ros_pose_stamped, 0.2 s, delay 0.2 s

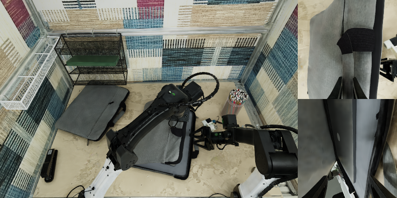R 290 -167 62, 19 88 -43, -17 -40 -90, 65. L 325 -67 218, 40 -8 -91, -20 -98 0, 18. Camera -124 40 876, 64 1 -77, -1 -100 -3
right_pose: {position: {x: 0.2904, y: -0.1673, z: 0.0623}, orientation: {x: -0.836, y: 0.124, z: -0.036, w: 0.534}}
right_gripper: {position: 0.0653}
left_pose: {position: {x: 0.3252, y: -0.0666, z: 0.2185}, orientation: {x: 0.973, y: -0.098, z: 0.207, w: 0.021}}
left_gripper: {position: 0.0177}

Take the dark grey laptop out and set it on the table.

right_pose: {position: {x: 0.3087, y: -0.1344, z: 0.0511}, orientation: {x: -0.836, y: 0.120, z: -0.064, w: 0.532}}
right_gripper: {position: 0.0721}
left_pose: {position: {x: 0.3252, y: -0.0667, z: 0.2185}, orientation: {x: 0.973, y: -0.098, z: 0.207, w: 0.021}}
left_gripper: {position: 0.0000}
